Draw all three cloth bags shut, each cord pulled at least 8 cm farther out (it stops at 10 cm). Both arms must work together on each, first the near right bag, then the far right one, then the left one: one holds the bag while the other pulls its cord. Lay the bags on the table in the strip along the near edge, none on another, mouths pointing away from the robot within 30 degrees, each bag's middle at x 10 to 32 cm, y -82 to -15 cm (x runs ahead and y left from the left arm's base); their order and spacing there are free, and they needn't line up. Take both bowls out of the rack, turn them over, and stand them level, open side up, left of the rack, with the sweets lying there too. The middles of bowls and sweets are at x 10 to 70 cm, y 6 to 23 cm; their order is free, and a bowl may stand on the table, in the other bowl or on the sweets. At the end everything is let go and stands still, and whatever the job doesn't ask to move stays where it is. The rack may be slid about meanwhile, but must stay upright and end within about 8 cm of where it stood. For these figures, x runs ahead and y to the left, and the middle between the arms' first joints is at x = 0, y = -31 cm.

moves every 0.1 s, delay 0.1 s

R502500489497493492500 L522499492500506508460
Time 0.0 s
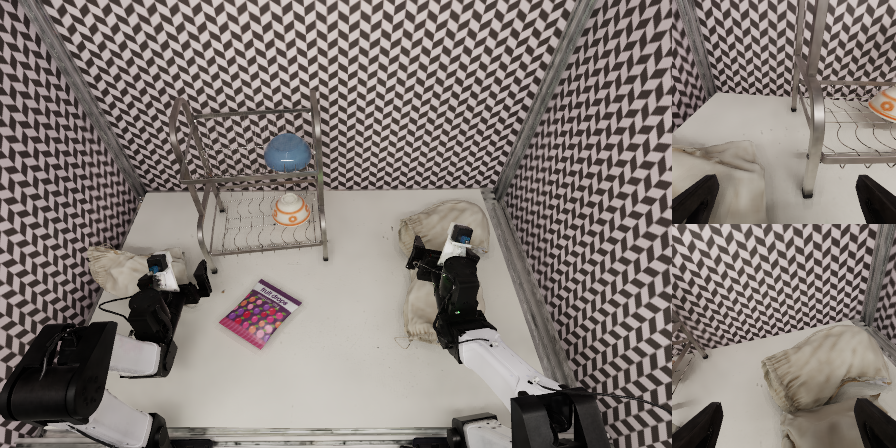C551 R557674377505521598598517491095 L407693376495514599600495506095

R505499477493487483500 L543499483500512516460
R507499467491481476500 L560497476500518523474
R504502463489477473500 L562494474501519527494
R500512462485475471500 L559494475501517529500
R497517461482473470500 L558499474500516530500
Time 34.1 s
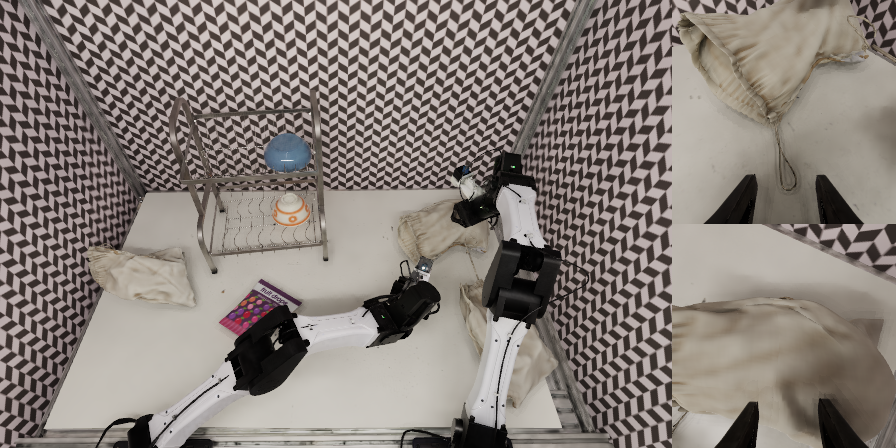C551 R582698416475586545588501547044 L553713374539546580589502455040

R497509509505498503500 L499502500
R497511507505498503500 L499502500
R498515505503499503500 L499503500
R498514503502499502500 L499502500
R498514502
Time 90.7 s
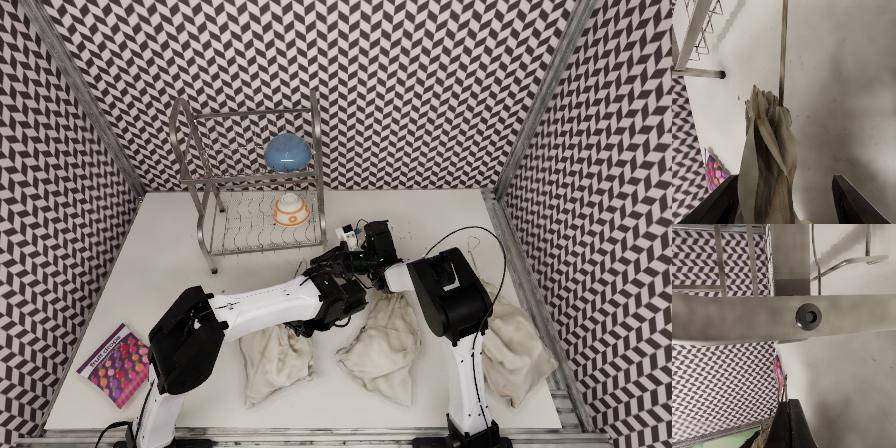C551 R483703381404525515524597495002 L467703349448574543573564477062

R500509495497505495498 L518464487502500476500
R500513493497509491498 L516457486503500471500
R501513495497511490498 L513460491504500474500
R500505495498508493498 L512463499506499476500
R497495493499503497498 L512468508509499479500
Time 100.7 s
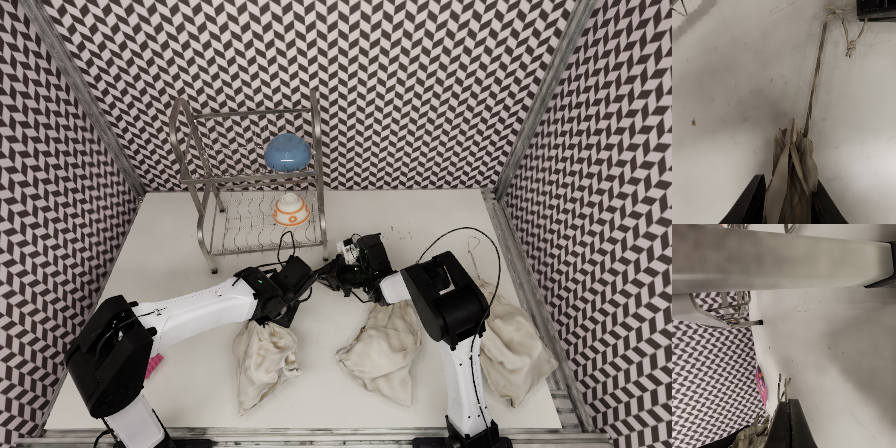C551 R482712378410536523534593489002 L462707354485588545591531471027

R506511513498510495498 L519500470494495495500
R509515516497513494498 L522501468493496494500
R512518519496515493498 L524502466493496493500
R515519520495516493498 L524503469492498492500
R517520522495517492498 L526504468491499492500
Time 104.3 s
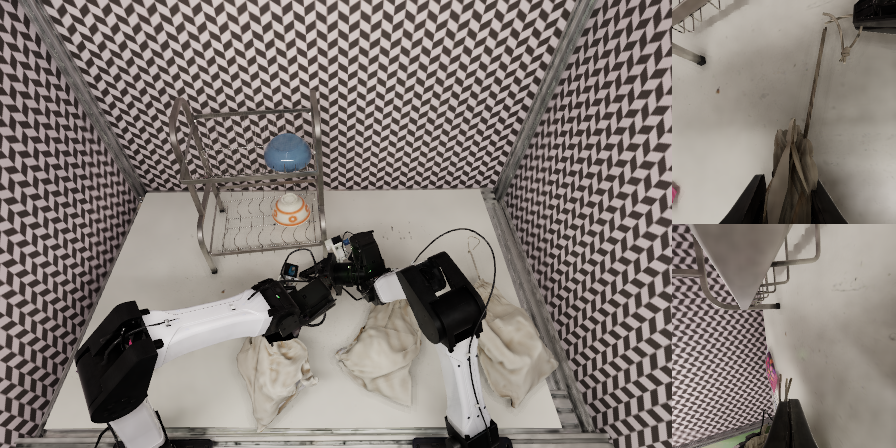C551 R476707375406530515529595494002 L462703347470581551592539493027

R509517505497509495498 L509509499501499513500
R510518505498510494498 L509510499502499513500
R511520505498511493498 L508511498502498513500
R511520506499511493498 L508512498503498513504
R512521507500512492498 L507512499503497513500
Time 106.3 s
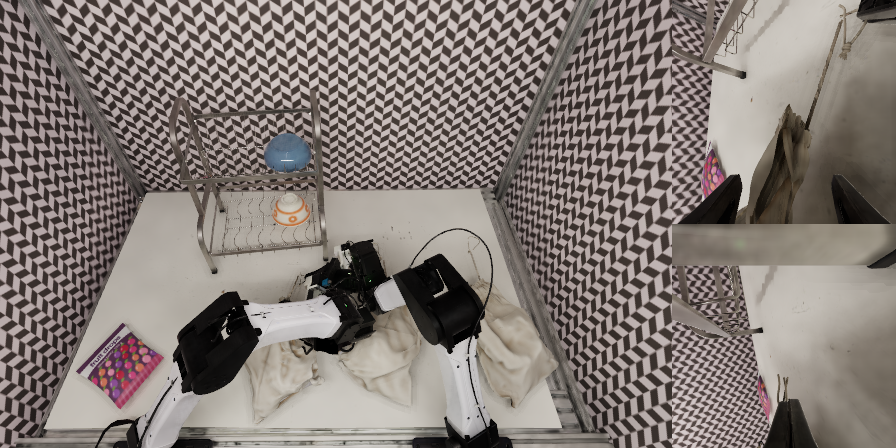C551 R479714377412537531534593484002 L467708349438556555568573501061

R506506504499503497498 L509493493498501497500
R504503503 L514487487498502494500
R503502503 L516479484496503488500
R502500503 L515471481493505483500
R501498504 L512459480489508475500
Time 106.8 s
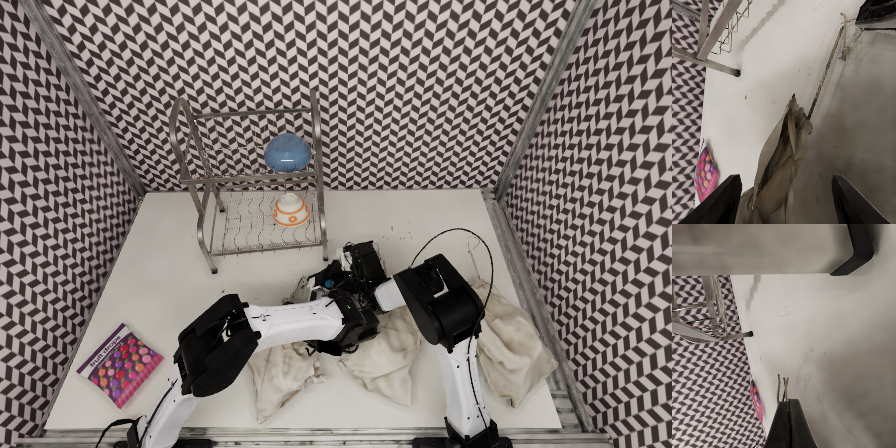C551 R481716378415541532538591483002 L470707347442561554572569501061

R500497503 L507450482487511471500
R496496498500498503498 L503449489487513469500
R489495490499494504498 L503452495488514468500
R485496485497492504498 L503468503493510478500
R486498485496492504498 L504480507499508487500
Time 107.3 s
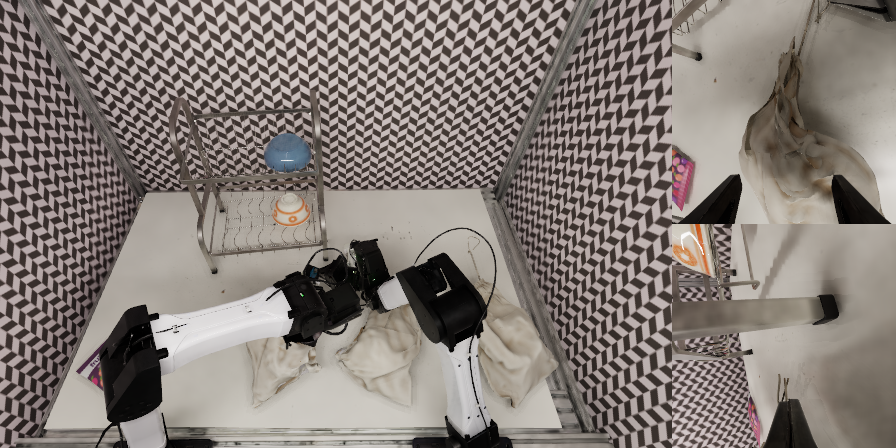C551 R485716383419542541539591483002 L472691338474586543592536483061

R489498487496493503498 L505491510502505494500
R490499487497493503498 L504493511505504496500
R492500489497494502498 L502491513506502497500
R494501491498496501498 L501490514507502498500
R497502495 L500489513507501498500
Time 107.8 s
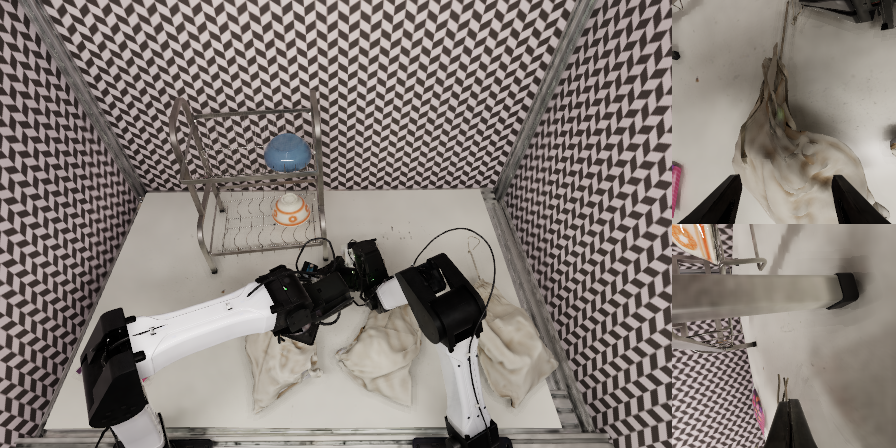C551 R483715381416540537537591483002 L474690337482590539593529477061

R500503497 L499489511507500498500
R501503499 L497490509506499499500
R502503500 L497493505504499499500
R502503500 L498497503
R502503500
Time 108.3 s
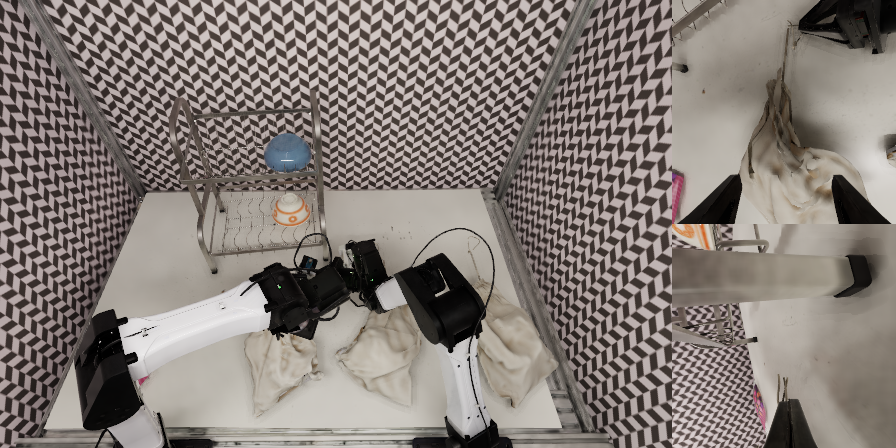C551 R481715380415540534536592483002 L474688340484588544593528477061

R502503500
R502503500
R501502500
R501502500
R501502500
R501502501
hold
R501501501
R501501500
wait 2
R501501500500500500522 L491483507514501497500
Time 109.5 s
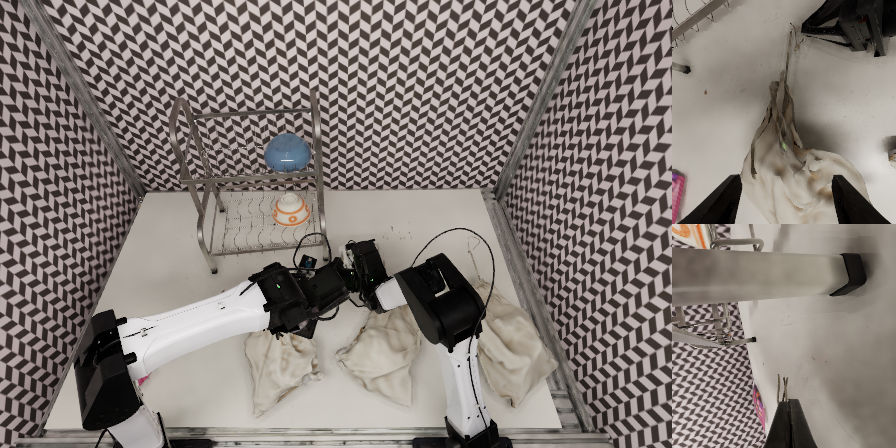C551 R482715380415540534537591483002 L474687340484588545593528478061

R501501500500500500522 L481465515529502493500
R501501500500500500516 L481459526535495484528
L490457537535488475528
R513495495 L503468547529480466515
R526489489 L507482550523475462500
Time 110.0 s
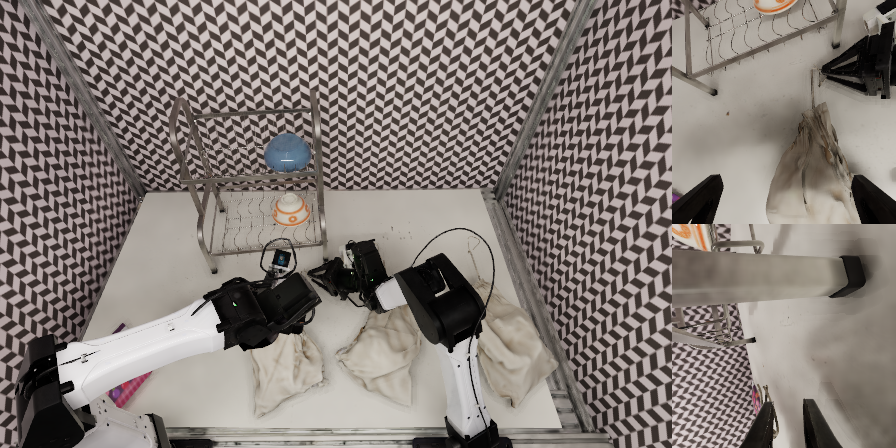C551 R482715380415541535537591483023 L466680343491576565596523487088

R535480485 L509487550520471457500
R538465489503499503500 L511485549520470452500
R535449496506498506477 L511485550520469450500
R532444498505496507477 L511488550519469449500
R530438503505494508491 L511491550517470451500
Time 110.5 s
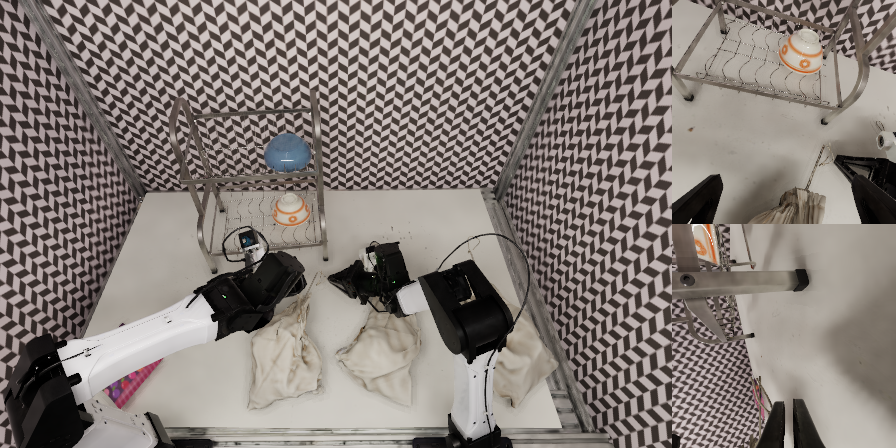C551 R494712375417542536538591480009 L465677361496561579595478522089

R529434506504492510500 L511493550515471453500
R527429509504491511500 L510495552512471455500
R526424510505491512500 L510495556511471456500
R525422507505491512500 L512493560509473457500
R526422505504490512500 L512494559507475459500
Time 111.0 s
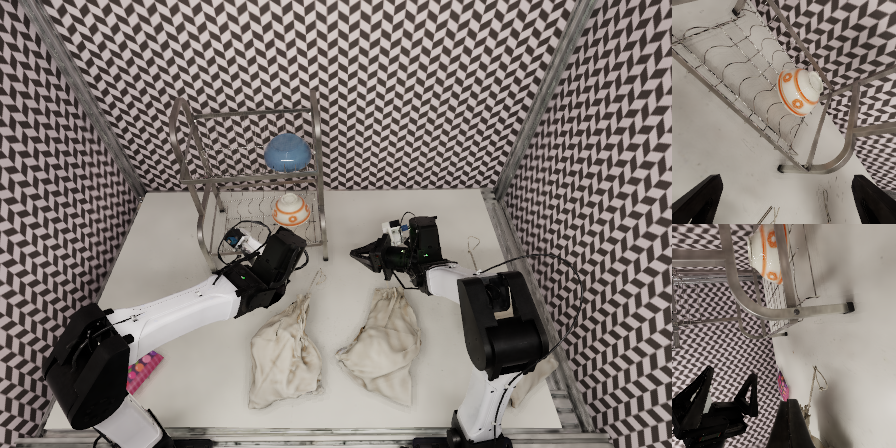C551 R509689382412531535527595486000 L465681381491553585554431549089

R526423505504490512500 L511498557505477461500
R527422504504490512500 L512504555503479463500
R527423502504491512500 L511510547501484470500
R527422502503491512500 L510516540499488476500
R517443497501492509500 L509520532498494484500
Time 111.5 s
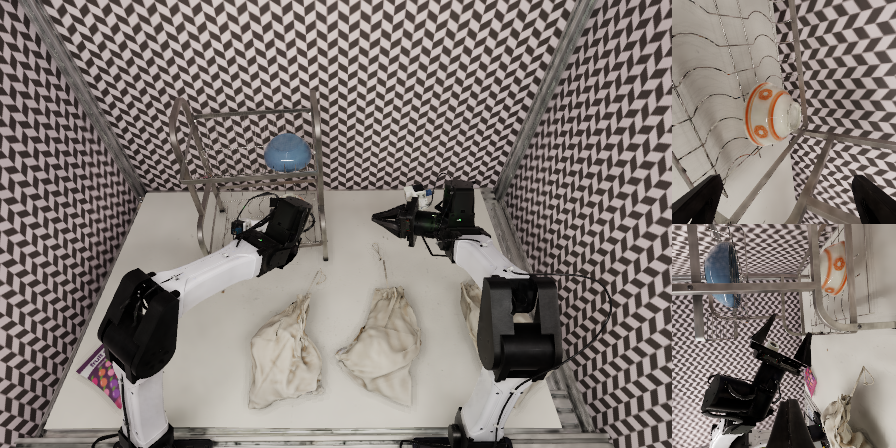C551 R521664389407517532516599494000 L466683404486552584507416554089

R508465493499493506500 L509521528497497489500
R500486490497494504500 L509521527497500493500
R500492492496496503500 L509521527498501494500
R499491494498497503500 L508521528498502495500
R499491495499497502500 L508522528498502496500
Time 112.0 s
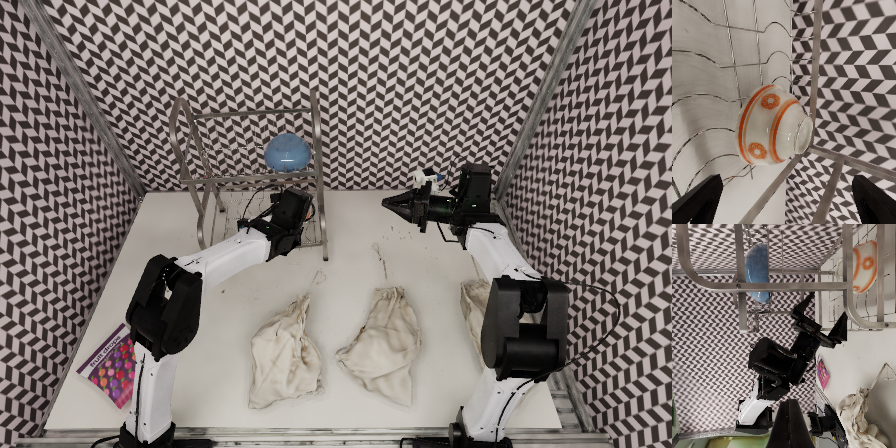C551 R525654389405512528511599496000 L465692414485557581496418557089

R499491496 L509514521499502496500
R500492497 L509507512500503497500
R500493499 L509501505500503497500
R500495500 L510499504501503497500
R500496500 L510499504501502498500
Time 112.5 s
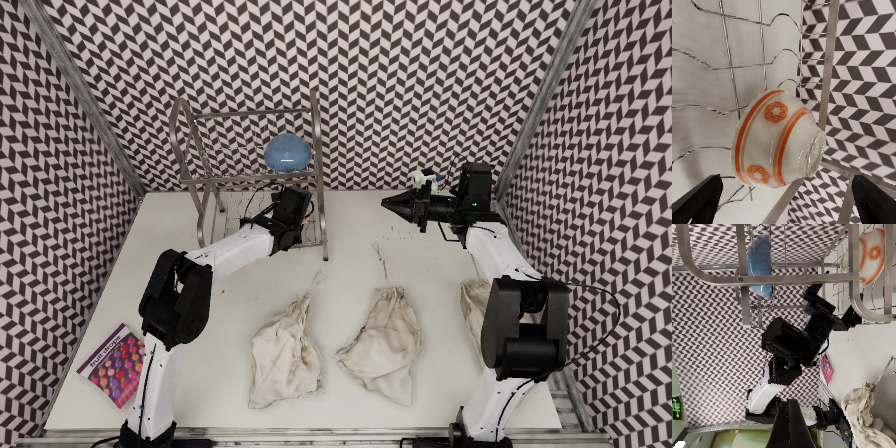C551 R524653388404510525509599494000 L465697419486559580495419559089

R500497500 L509498504501502498500
R500498500 L507498505
L505501503
L503503501
L502503501
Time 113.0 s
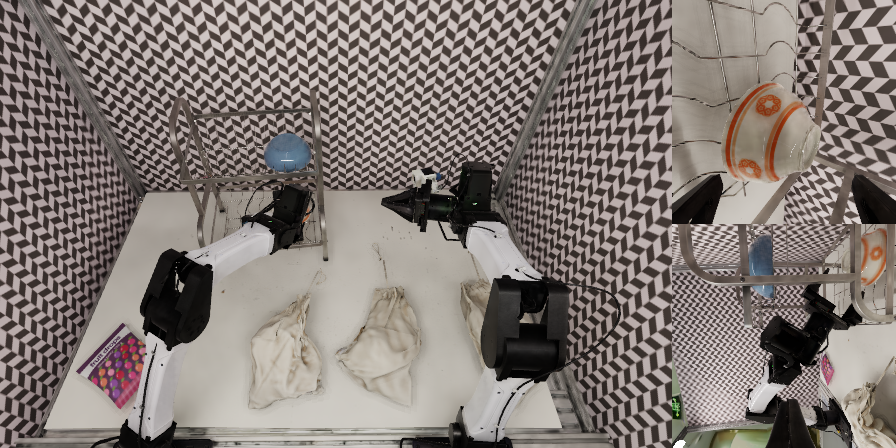C551 R524653388404510525509599495000 L466696420488558580494419558089

hold
hold
L500498501
L500498500
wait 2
L503499502503502500500
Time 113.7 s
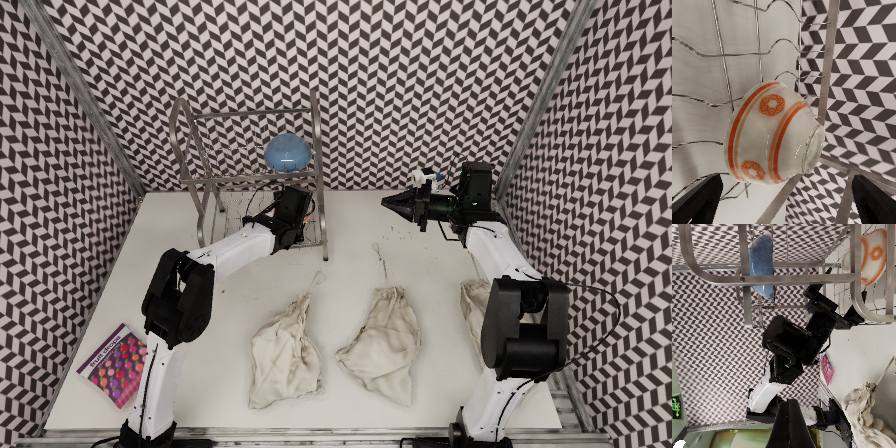C551 R524652388404510525509599495000 L467697420488558580494419558089

L505500504505503500500
L505501508506504501500
L504506509504504502500
L501508512503503502500
L499510514501502502500
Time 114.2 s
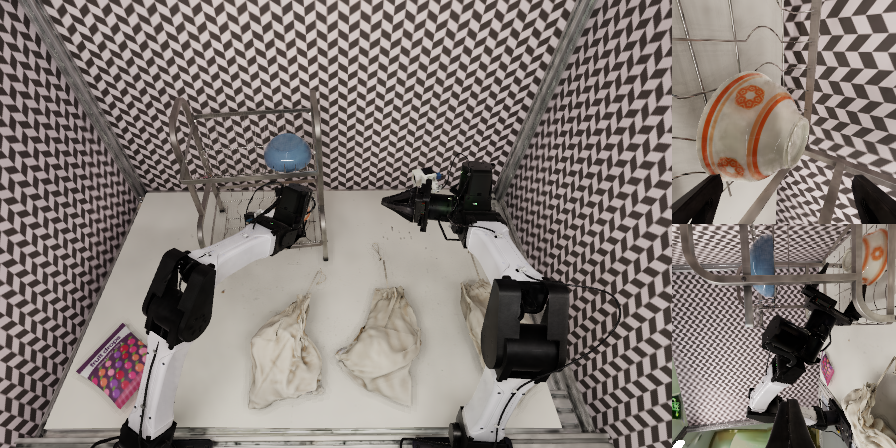C551 R524652388404510525509599495000 L469695423491553584495415553089

L499506517
L497500519502501501500
L496499519
L495502517501501502500
L496503512
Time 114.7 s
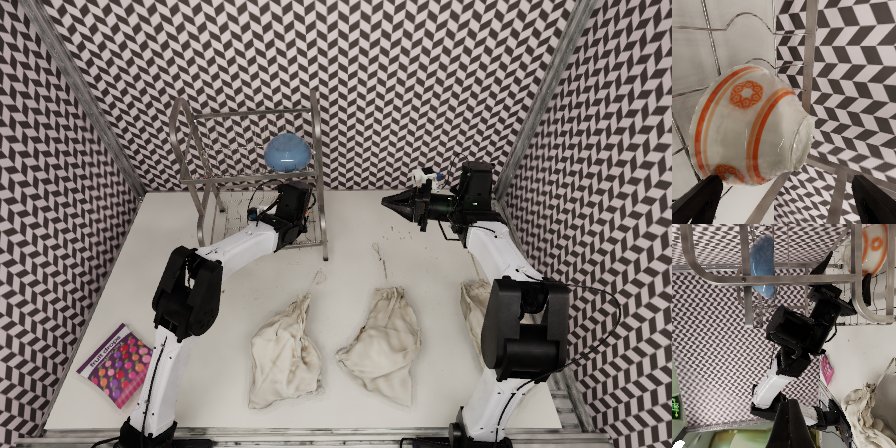C551 R524652388404510525509599495000 L469696429492551586495414551089

L497504506
L497508500497500502500
L498511498494500501500
L498514498493500501500
L497516498492500501500
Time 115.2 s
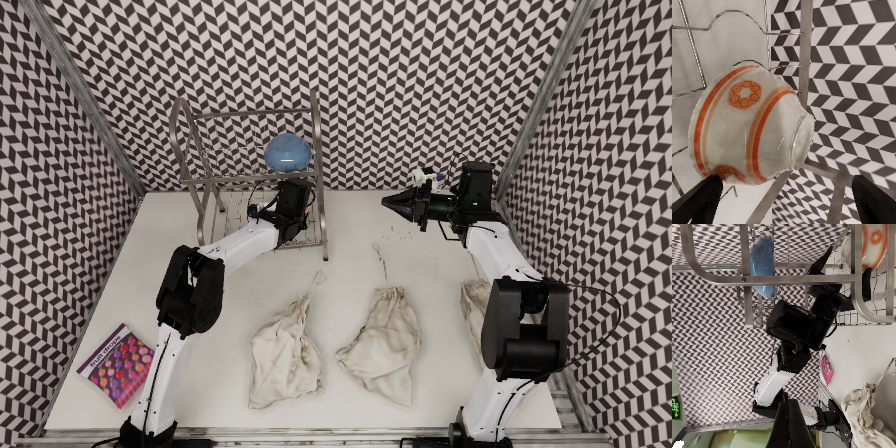C551 R524652388404510525509599495000 L469696432492551586496414551089

L497518499492500500500
L496519500492500500500
L495516499493499500500
L495516499493499500500
L495517499493499500500
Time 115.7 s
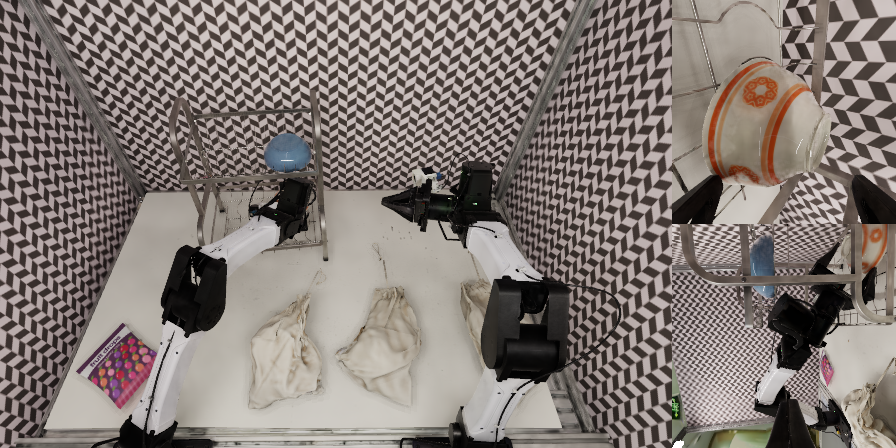C551 R524652388404510525509599495000 L469699432493556583497417556089

L495514499494499500500
L495513499495499500500
L494511498496499501500
L495511498496499501500
L495511498496499501500
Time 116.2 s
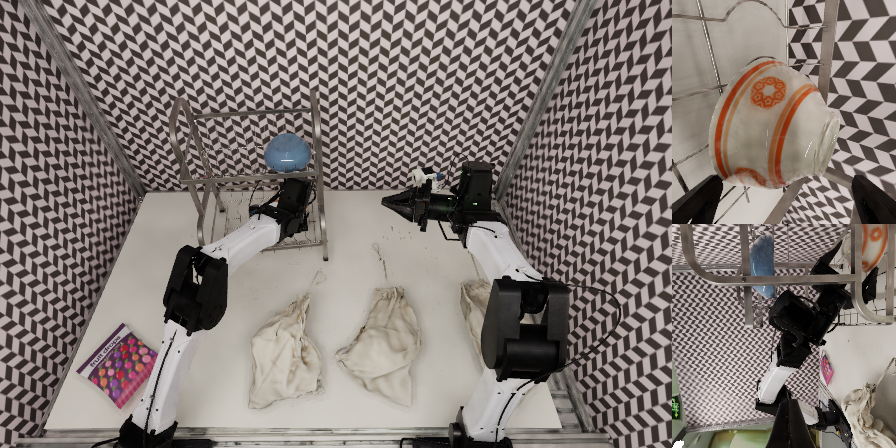C551 R524652388404510525509599495000 L470700432493558581496419558089

L494511498496499501500
L495511498496499501500
L495511498497499501500
L495510498497499501500
L496510497497500501500
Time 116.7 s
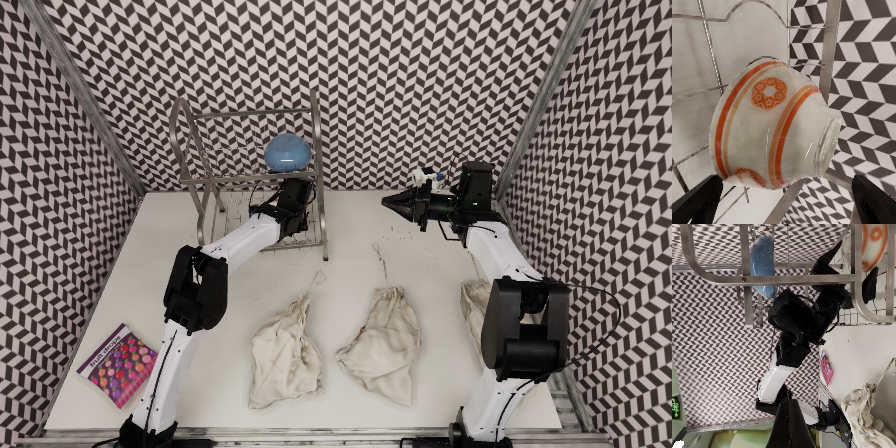C551 R524652388404510525509599495000 L469701433493559581495419559089

L496510497497500502500
L496510497497500502500
L496510497497500502500
L496510497497500502500
L496509497
L497509497
L497509498
L497508498
L497508498
L497508498
L497508498
L497507498
L497508498
L497508498
L497508498
L497507498
L497508498
L495508499
L493509500
L493509502499500501500
L494508504
L496508505500500502500
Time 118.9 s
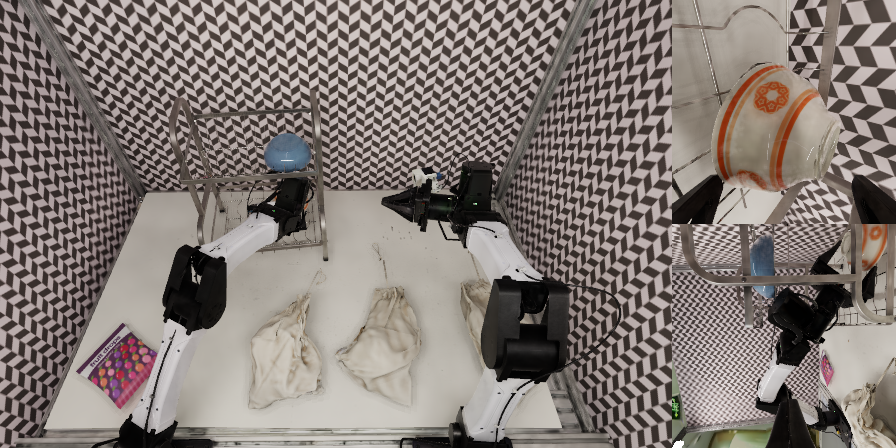C551 R524652388404510525509599495000 L467702433493559580495420559089

L502503507
L505500506
L505500506
L505500504
L505500503
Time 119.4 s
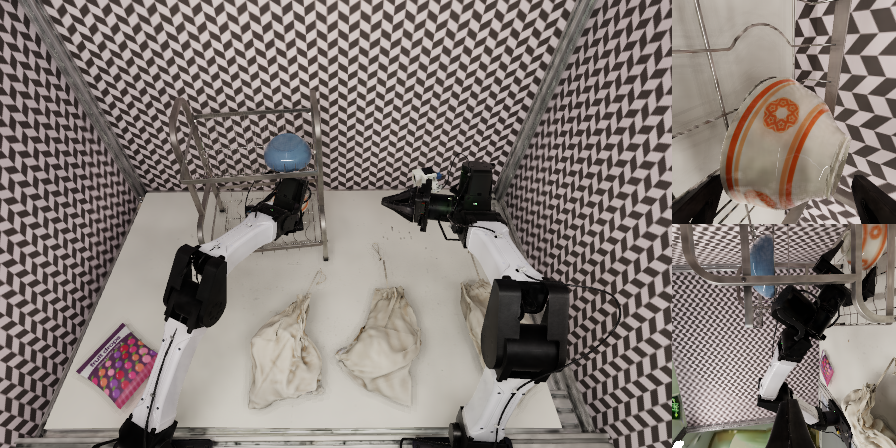C551 R524652388404510525509599495000 L466703434492560579495420560089

L505497503503501501500
L505494502505501500500
L504491501506501500500
L505489500508501500500
L505487498507501501500
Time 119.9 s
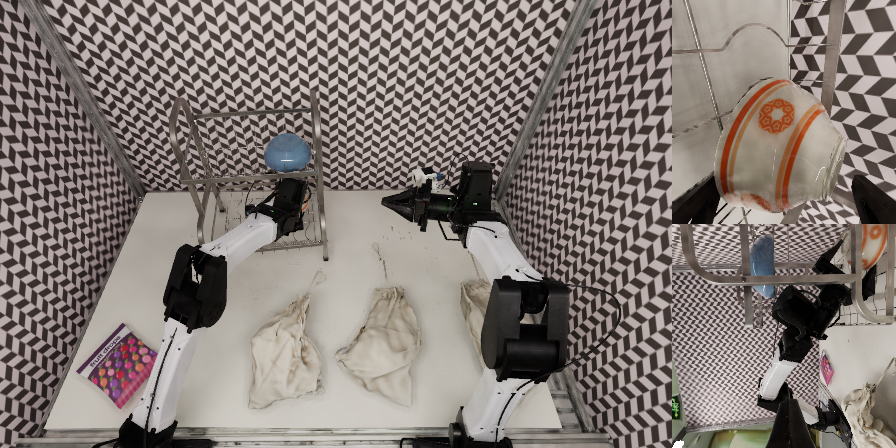C551 R524652388404510525509599495000 L466703435492558581496419558089

L505484498507501501500
L505482497508501501500
L505480497508501501500
L505480497507500501500
L505481497505500501500
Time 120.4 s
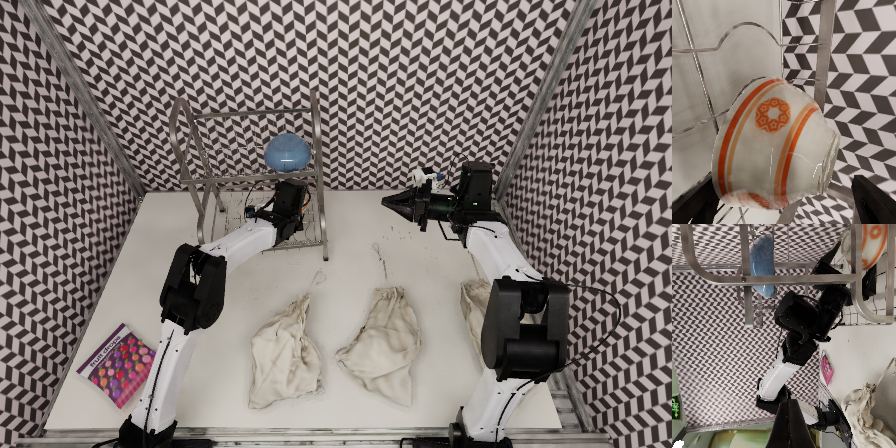C551 R524652388404510525509599495000 L466702435492553584496416553089

L504481497504500501500
L504481498504500500500
L505481498504500500500
L505482497504500500500
L504482498504501500500
L502482499503500500500
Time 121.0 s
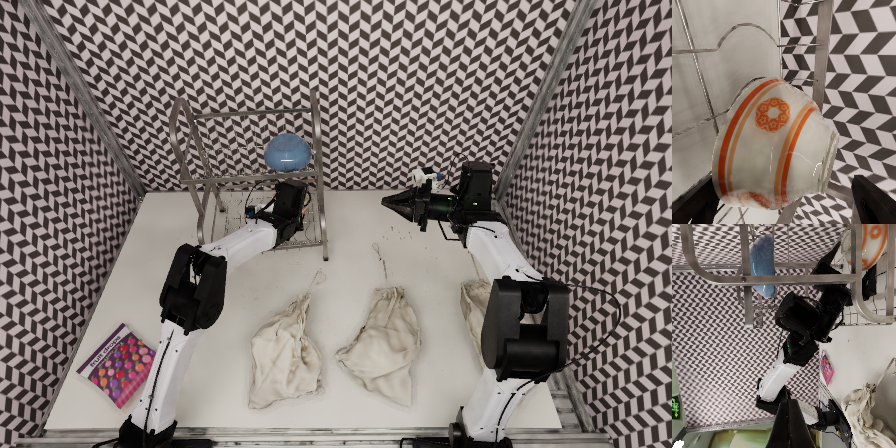C551 R524652388404510525509599495000 L466702435491552585497415552089

L502483499
L501483500
L501484501503500499500
L501484502504500498500
L502485503504500498500
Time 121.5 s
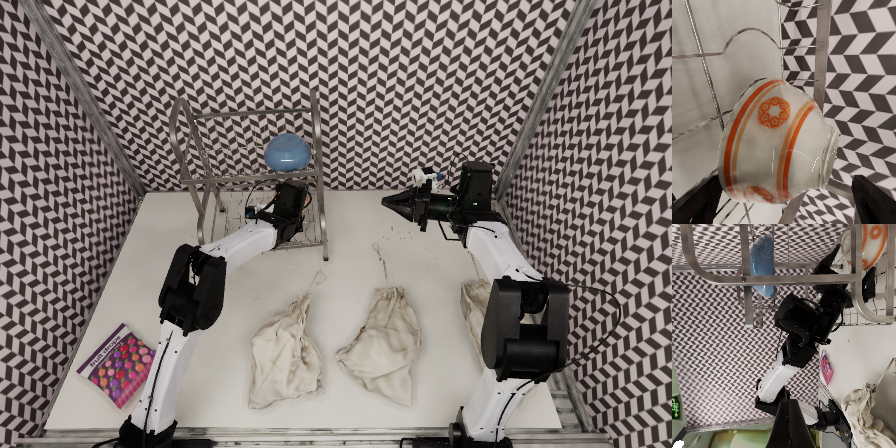C551 R524652388404510525509599495000 L466702433490553584499415553089

L503485504504500497500
L503487504504500497500
L504487504504500497500
L503487504504500497500
L503488504504500497500
L503488504504500497500
L503490504504500498500
